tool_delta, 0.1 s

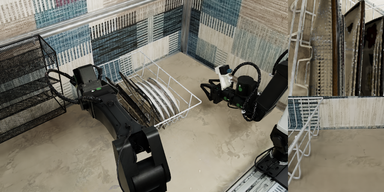R 266 778 961, -63 12 76, 77 4 63, 49. L -117 668 756, 12 60 79, 54 -71 46, 8. Camera 910, 0 66 75, 100 -1 0

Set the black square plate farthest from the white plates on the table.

R514491494505502493499 L534545446493506508492
